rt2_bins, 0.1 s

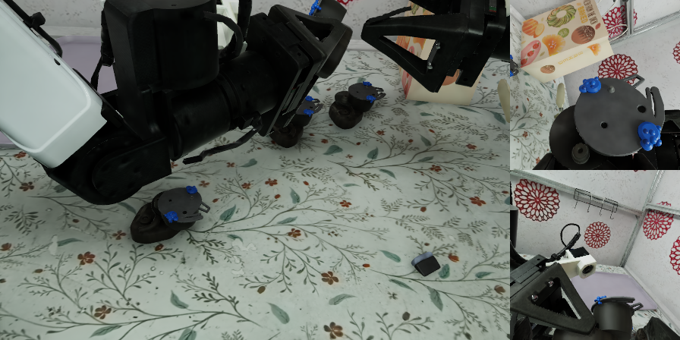R 255 -87 272, 29 95 6, 92 -30 27, 82. L 275 -36 213, 68 -73 1, -28 -25 93, 54. Camera -141 37 413, 76 -2 -65, -1 -100 3

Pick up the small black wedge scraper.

0 126 122 131 123 126 124 29 129 125 119 145 123 120 220
